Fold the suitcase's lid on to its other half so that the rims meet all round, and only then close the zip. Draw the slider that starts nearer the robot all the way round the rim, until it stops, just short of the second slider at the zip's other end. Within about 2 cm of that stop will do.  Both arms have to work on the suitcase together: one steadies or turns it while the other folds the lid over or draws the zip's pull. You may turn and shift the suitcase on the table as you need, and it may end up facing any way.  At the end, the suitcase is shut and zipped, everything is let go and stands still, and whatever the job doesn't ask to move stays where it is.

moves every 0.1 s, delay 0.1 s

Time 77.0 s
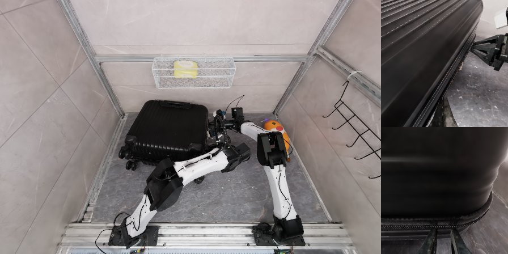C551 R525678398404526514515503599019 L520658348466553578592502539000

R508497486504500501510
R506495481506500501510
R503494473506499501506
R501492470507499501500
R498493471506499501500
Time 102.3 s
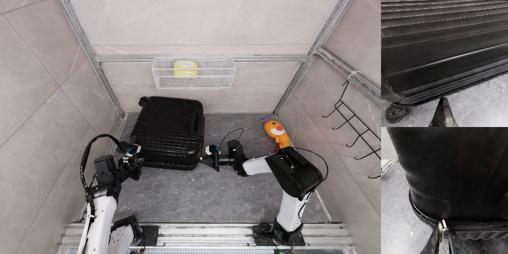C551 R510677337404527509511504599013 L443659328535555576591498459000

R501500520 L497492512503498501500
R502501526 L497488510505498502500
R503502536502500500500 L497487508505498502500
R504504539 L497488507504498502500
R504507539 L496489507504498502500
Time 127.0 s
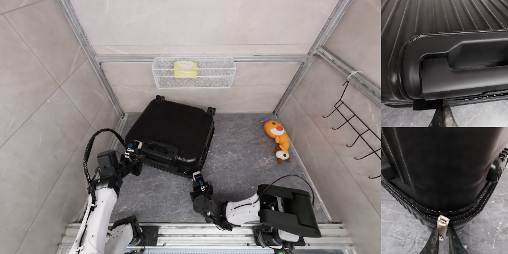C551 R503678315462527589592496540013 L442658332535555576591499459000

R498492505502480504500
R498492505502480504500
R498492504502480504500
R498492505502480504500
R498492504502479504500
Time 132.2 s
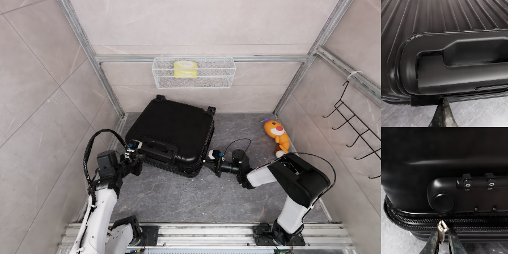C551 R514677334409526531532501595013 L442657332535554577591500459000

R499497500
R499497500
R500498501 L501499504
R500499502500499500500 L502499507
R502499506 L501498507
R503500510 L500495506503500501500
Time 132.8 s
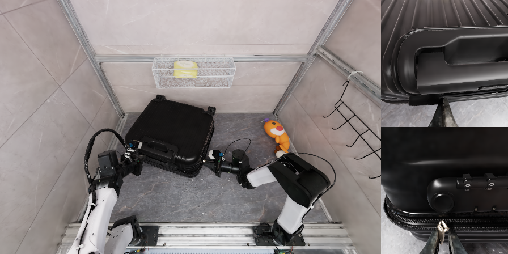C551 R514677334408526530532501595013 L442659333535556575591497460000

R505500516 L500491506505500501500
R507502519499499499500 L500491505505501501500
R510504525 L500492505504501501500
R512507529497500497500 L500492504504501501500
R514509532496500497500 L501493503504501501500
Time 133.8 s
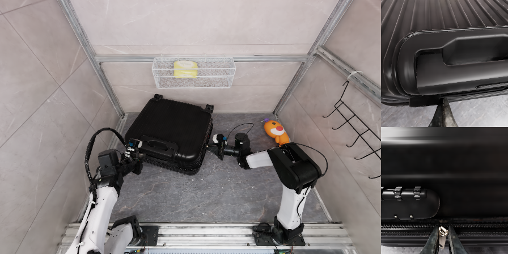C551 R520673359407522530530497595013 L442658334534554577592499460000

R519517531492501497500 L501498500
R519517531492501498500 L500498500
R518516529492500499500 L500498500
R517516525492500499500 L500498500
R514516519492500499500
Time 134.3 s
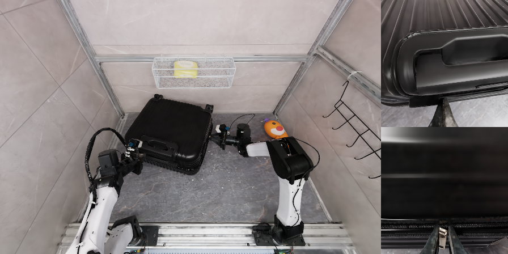C551 R525672374407520531531495595013 L442658334534554577591500459000

R513516513492501500500
R511517510492501500500
R511518508491500500500
R510517507491501500500
R509517504491501500500
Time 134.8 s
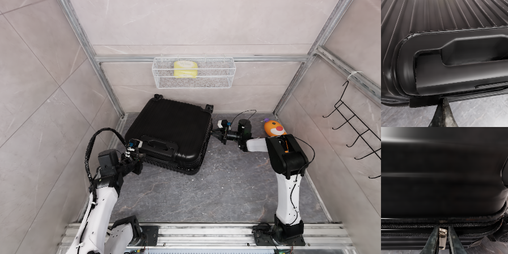C551 R527672381407517532531493595013 L442658334535553577591500459000

R509518502490501500500
R509519503490501500500
R509520504490501500500
R509520504490502500500
R508520501490502500500
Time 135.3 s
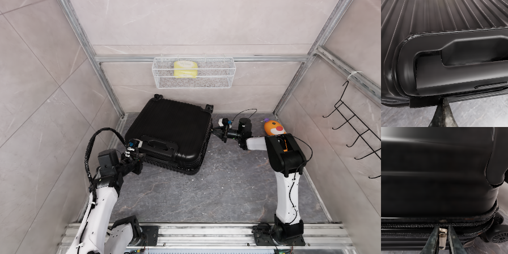C551 R528672384407516532531492595013 L442657334535553577591500459000

R507520498489501500500
R507520497489501499500
R507520497489501499500
R507520496489501499500
R507520496489501499500
R506520496489501499500
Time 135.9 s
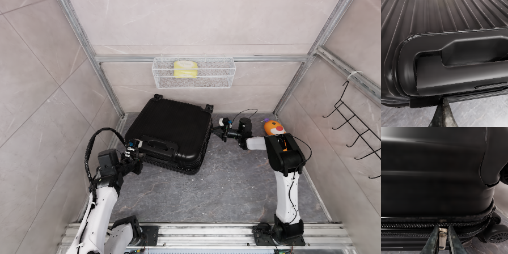C551 R529672385407515533532492594013 L442657334535553577591500459000

R504519496490501499500
R501517495491500499500
R498513494493500499500
R497508495495499499500
R497504495
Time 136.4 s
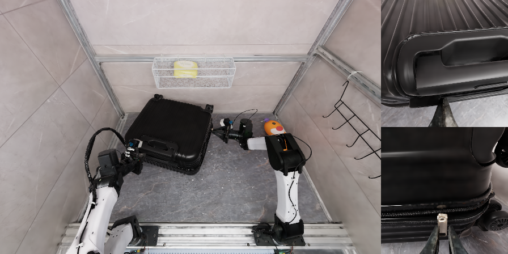C551 R531676385407519533534500594013 L442657334535553577591500459000

R497502496
R498500497
R499499499
R500497500
R500497500
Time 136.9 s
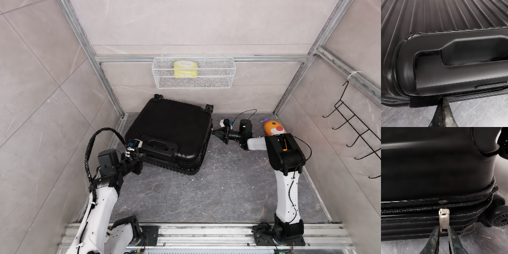C551 R531678384408520533534502594013 L442657334535553577591500459000

R499497500
R499497500
R500497500
R500497500
R500497500
R499497500
R500498500
R500498500
R500498500501500500509 L500498494496500500500
R499499499501500500509 L501495489493500500500
R498499499500499500505 L500484486491500501500
R497500500 L499476484491500501500
R494500501499497500500 L496473491492499502500
R491501501498495499500 L493475497493498503500
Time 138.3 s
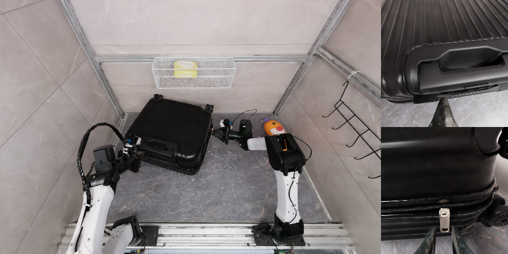C551 R531678384408520533534502594022 L443648332536556575591499458000

R489500503499495499500 L492483510493497503500
R488501502499495500500 L492489522492496503500
R489506500498495500500 L493495524493497502500
R491508500497496500491 L494496529494497502500
R493509501497497500491 L495496533495498502500
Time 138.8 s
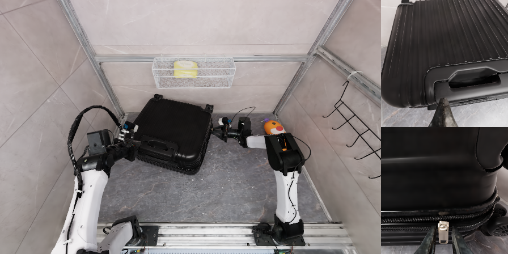C551 R529675385407520530530500595020 L441638339533560573591500459000

R495507500497498500495 L496498530496498502500
R495507500 L495503533496498502500
R495507500 L493508535496498502500
R495506500 L493508532497498501500
R495506500 L493511530497498501500
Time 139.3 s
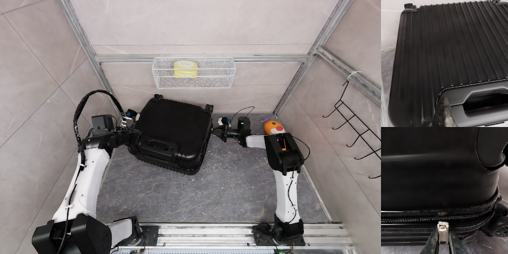C551 R528676386406520529529501596013 L439637354533564570591499458000

R496506499 L494511527498498501500
R497505499 L496506521
R497505499 L497510512498498501500
R497503499 L498514503497498501500
R497500499 L498518500495497501500
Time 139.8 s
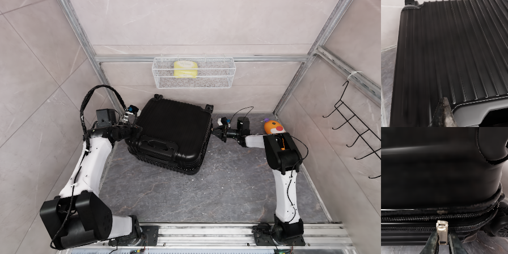C551 R528677386406521528529502596013 L438639359532566568591498458000

R498499499 L498521498494497501500
R498500499 L498524497492497500500
R498500499 L498527496491497500500
R498500499 L499528495491498500500
R498500499 L499528493491498500500
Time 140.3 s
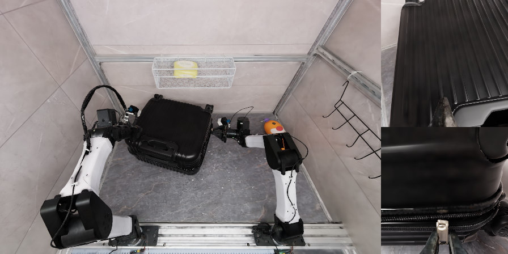C551 R528677386406521528529502596013 L437641359531567567591498459000

R498499499 L499528492490498500500
R498499499 L499529491490498500500
L499527492491498500500
L499525493492498500500
L499522494493498500500
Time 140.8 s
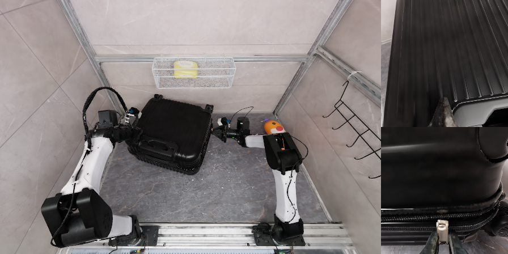C551 R528677386406521528529502596013 L437643358531569565591497460000

L499521495493498500500
L499521495493498500500
L500517496494498500500
L500516496495499500500
L500516496495499500500
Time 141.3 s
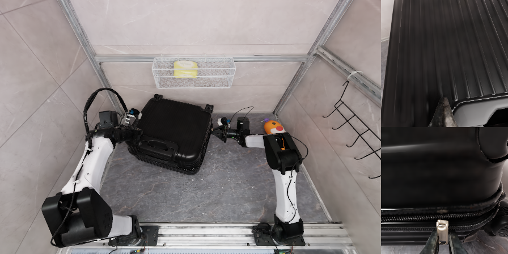C551 R528677386406521528529502596013 L437644358531570564592496460000

L500516495494499500500
L500516494494499500500
L500516494493499500500
R500499501501500500500 L501516494493499500500
R502498502 L501516494493499500500
R503497507502501501500 L501516494493499500500
R505497511502502502500 L500516494493500500500
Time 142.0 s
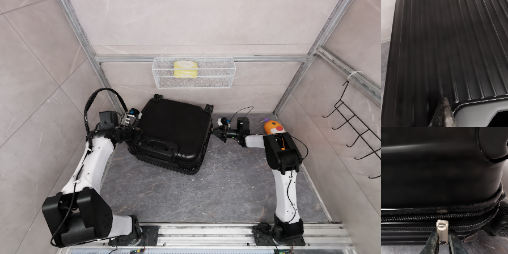C551 R528677386406521527529503596013 L437644358530569565592497461000

R507497517502501503500 L501516494493500500500
R510497522502501504500 L501516493493500500500
R511498522502500504500 L500516493493500500500
R513499521501500504500 L500516493493500499500
R514500516500497503500 L501516492493500499500
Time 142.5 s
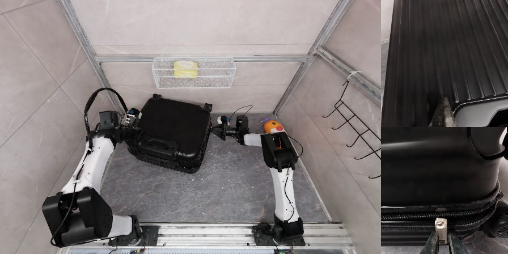C551 R527678390404516523524503597013 L437644359530569566592497461000

R514502513499494502500 L501516492493500499500
R514503511498491501500 L501516492493500499500
R515505509498490501500 L501516492493500499500
R515505509498489501500 L501516492493500499500
R515506508498490500500 L501516492493500499500
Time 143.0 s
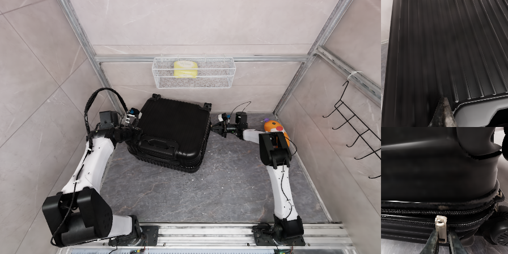C551 R528678393401512507508505600013 L437644359530569566592498461000

R514504512499493500500 L501516492493500499500
R514503513500495499500 L501516491493500499500
R513501516501499499500 L501516491493500499500
R513499518503502499500 L501516491492500499500
R513499516501505499500 L501516491492500499500
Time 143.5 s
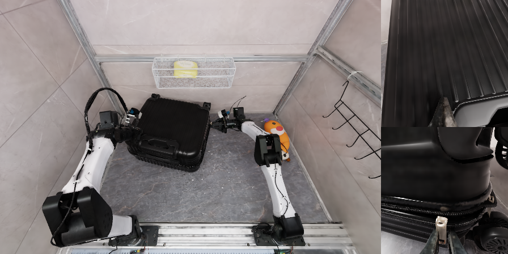C551 R528677399401512498498502600013 L437644359530569566592498461000

R512498517502506499500 L501516491493500499500
R512499518502507499500 L501515492493500499500
R511499520502508499500 L501515492493500499500
R510499521502508499500 L501515491493500499500
R509500522502509499500 L501515491493500499500
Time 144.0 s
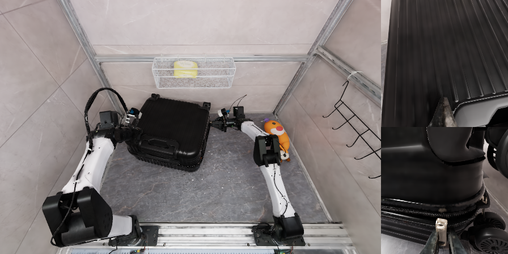C551 R528677401401511500500502600013 L437644359529569566592498461000

R508500521502509498500 L501515491493500499500
R507500522502509498500 L501515491492500499500
R505500521501509498500 L501515492493500499500
R504500521501509498500 L501515492493500499500
R503502517501508499500 L501515491493500499500
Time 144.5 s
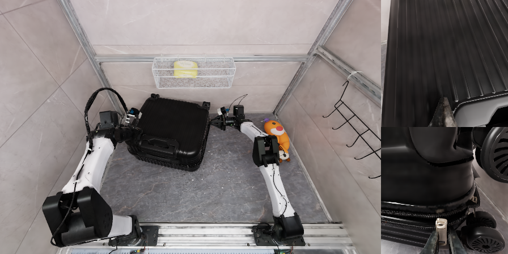C551 R527677405401511504504502600013 L436644359529569566592498461000

R502502515501507499500 L501515491493500499500
R503502513501506499500 L502515491493500499500
R503502511501505499500 L501515492493500499500
R503502510501505499500 L501515491493500499500
R503502509501505499500 L501515491493500499500
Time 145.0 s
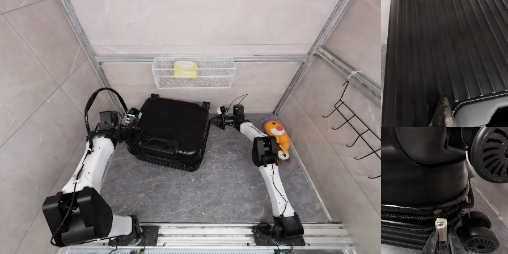C551 R527677406401511506506502600013 L436644359529569566592498461000

R503502509501505499500 L501515491493500499500
R503502508501504498500 L501515491493500499500
R503502507501504499500 L501515491493500499500
R504502505501503499500 L501515491493500499500
R504503504 L501515491493500499500
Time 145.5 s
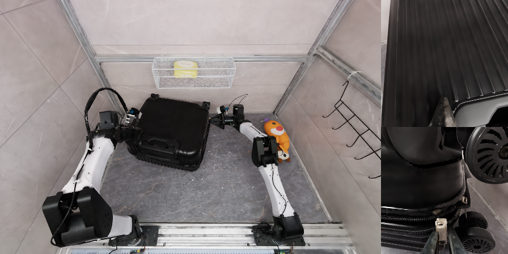C551 R526677408401511508508501600013 L436644359529569566592498461000

R504502503 L502515491493500499500
R504502502 L501515491493500499500
R503503502 L501515491493500499500
R503502502 L502515491493500499500
R503502501 L501515491493500499500
R503502501 L501515491493500499500
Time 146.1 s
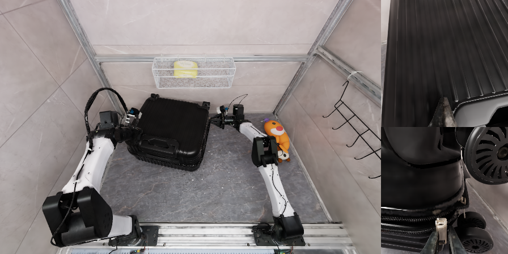C551 R526677408401511509509500600013 L436644359529569566592498461000

R503502501 L501515491493500499500
R503501500 L501515491493500499500
R502500499 L502515491493500499500
L502515491493500499500
L501515491493500499500
L501515491493500499500
L501515491493500499500
L502515491493500499500
L502515491493500499500
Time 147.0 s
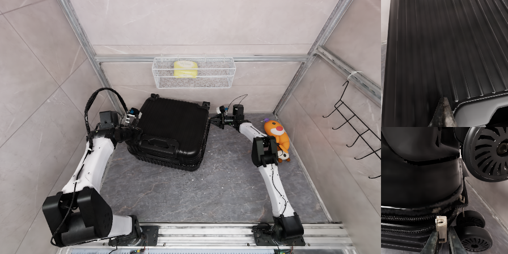C551 R526677408401512510510501599013 L436644359529569566592498461000

L501515491493500499500
L501515491493500499500
L501515491493500499500
L501515491493500499500
R500500501499501500500 L501515491493500499500
R499500503498503501500 L501515491493500499500
R499498507499504501500 L502515491493500499500
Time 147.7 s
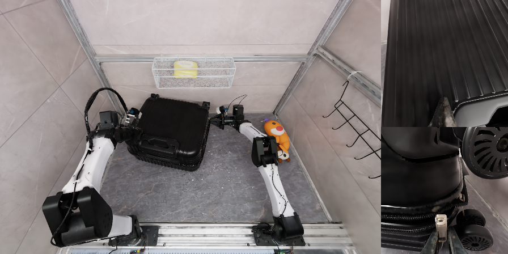C551 R526679408401513511511503599013 L436644359529569566592498461000

R499494510501505501500 L501515491493500499500
R498488514504506501500 L501515491493500499500
R498487515506507501500 L501515491493500499500
R497488515506507501500 L502515491493500499500
R497490515505507500500 L501515491493500499500
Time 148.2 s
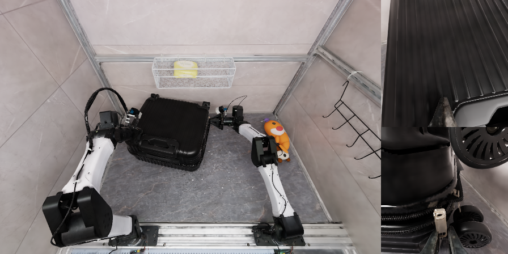C551 R526679411402513515516505599013 L436644359529569566592498461000

R497491514504506500500 L501515491493500499500
R497493514504506500500 L501515491493500499500
R496492516505508500500 L501515491493500499500
R496493517505510500500 L502515491493500499500
R496496516504510500500 L501515491493500499500
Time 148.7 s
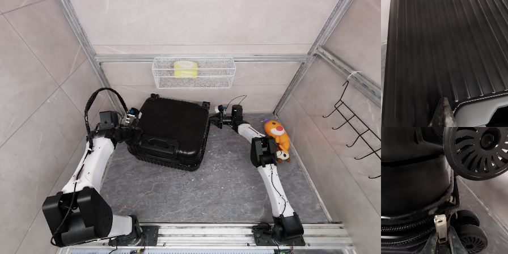C551 R524678412402512517518504598013 L436644359529569566592498461000

R496498515503510500500 L501515491493500499500
R498500513502509500500 L501515491493500499500
R498500512501508499500 L501515491493500499500
R499500511501507499500 L502515491493500499500
R499500511501507499500 L502515491493500499500
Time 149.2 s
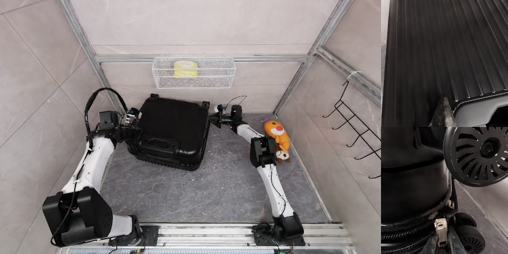C551 R523677413403511520520502598013 L436644359529569566592498461000

R499500511501507499500 L501515491493500499500
R499500511501507499500 L501515491493500499500
R499500510501507499500 L501515491493500499500
R500500509500506499500 L501515491493500499500
R501501507500505499500 L501515491493500499500
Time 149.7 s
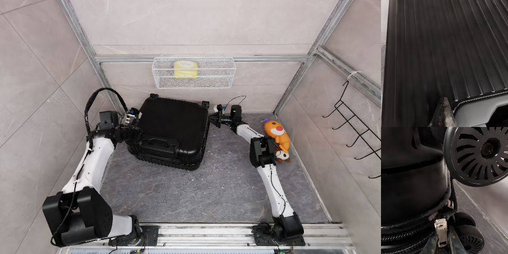C551 R522677414403511523524501597013 L436644359529569566592498461000

R502501505500503500500 L501515491492500499500
R502500504 L501515491492500499500
R502501503 L501515491492500499500
R502501503 L502515491492500499500
R502501502 L501515491492500499500
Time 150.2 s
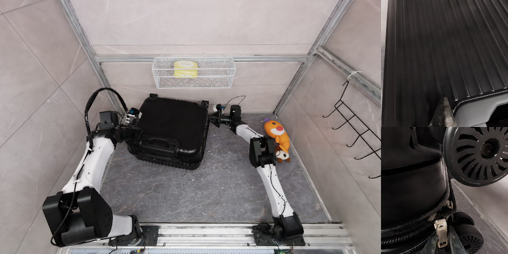C551 R522677415404511525526502597013 L436644360529569567592498461000

L501515491492500499500
L501515490492500499500
R500500499 L501514491492500499500
R499500499 L502512492491500499500
R499499498501499500500 L501509494491500499500
R499498497 L501505496491500499500
R504497496502499500508 L501501496492500499500
R508495495503500500508 L500497495493500499500
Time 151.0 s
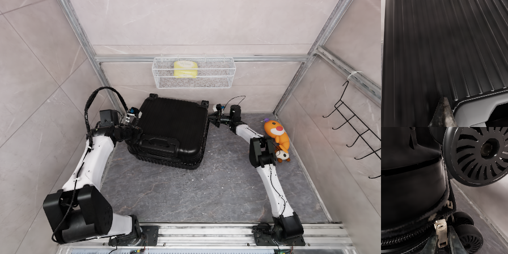C551 R522677415404511526526500597014 L436645360530571564592496461000

R515495493502501500506 L500490491494500499500
R519496489499501500500 L499484488495501499500
R525495488498502500509 L498477484497501500500
R528491489498503500509 L496471485
R530484490499504500506 L494464483503502500500
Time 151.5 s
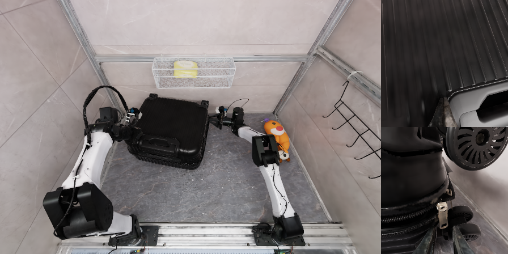C551 R527680414406512531531500595026 L437645355532577555592490462000

R528474489502502501500 L491457482506502501500
R517462489505498502500 L492457488509502501500
R510451489508496503500 L495453489512503501500
R505450489509495503500 L496453490514503500500
R505454486508494502500 L495454491514502500500
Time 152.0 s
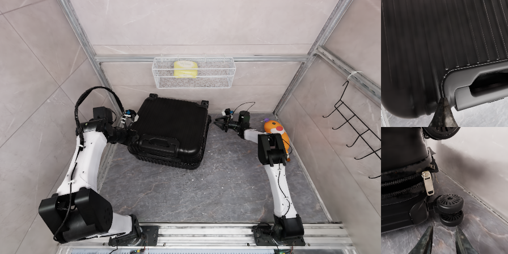C551 R538683413410516541542505591029 L434642347532581550592487463000

R505459487507494502500 L495455494514502501500
R506462488506494502500 L497457497514503501500
R505463488506494502500 L497458500515502501500
R503463487506494502500 L496458500515501501500
R502462487506493502500 L495457501516501501500
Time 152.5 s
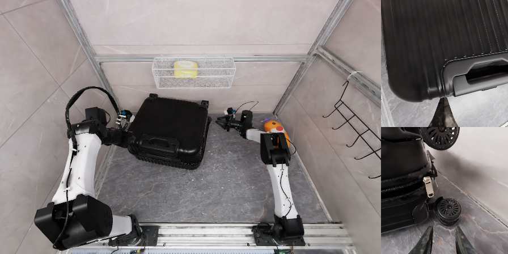C551 R541681413411516543544506590029 L432639344531580550592487463000

R502461487506493502500 L495457502516501502500
R501462488506493502500 L496459503516501502500
R500464488506493502500 L498461504515502502500
R498466488506492502500 L499463505514502502500
R497467488506492502500 L499463505514502501500
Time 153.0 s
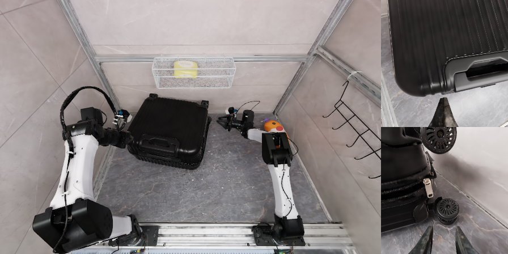C551 R542680413411516544545505589029 L431636343531580552592488464000

R497467488506492502500 L499464506514502501500
R497467488506492502500 L499466506514502501500
R497469488506492502500 L500470505513502502500
R497475490505493502500 L501479504510501501500
R497488491503494501500 L500489504506501501500
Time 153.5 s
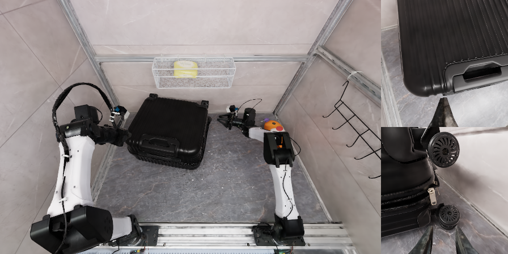C551 R542673412410513542543502590029 L431629343531575558592492462000

R497500494500496501500 L499497504
R498507496 L498501504
R499507498 L498502503
R500506500 L498502502
R500505501 L499503501
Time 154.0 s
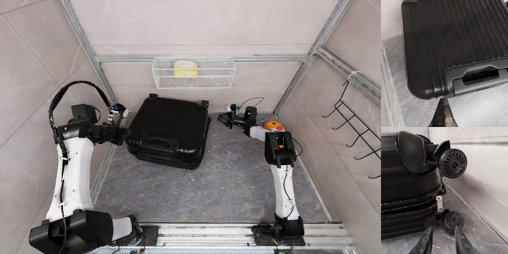C551 R541670409408511538538501592029 L431627344531572562592495461000

R500505501 L499503501
R500504501 L499503501
R500504501 L499503500
R500504501
R500504501
R500504501
